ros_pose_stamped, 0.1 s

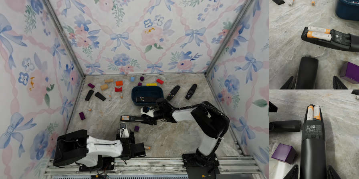R 258 17 48, 4 86 -50, 99 -8 -6, 39. L 167 137 61, 83 8 -55, 10 -99 2, 59. Camera -118 68 882, 61 0 -80, -3 -100 -2
right_pose: {position: {x: 0.2578, y: 0.0172, z: 0.0483}, orientation: {x: -0.647, y: -0.577, z: -0.347, w: 0.357}}
right_gripper: {position: 0.0392}
left_pose: {position: {x: 0.1674, y: 0.1365, z: 0.0609}, orientation: {x: -0.879, y: -0.049, z: -0.474, w: 0.018}}
left_gripper: {position: 0.0590}

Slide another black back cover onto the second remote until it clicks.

right_pose: {position: {x: 0.2691, y: 0.0360, z: 0.0462}, orientation: {x: -0.565, y: -0.649, z: -0.324, w: 0.393}}
right_gripper: {position: 0.0000}
left_pose: {position: {x: 0.1482, y: 0.1455, z: 0.0750}, orientation: {x: -0.840, y: 0.001, z: -0.543, w: 0.001}}
left_gripper: {position: 0.0595}
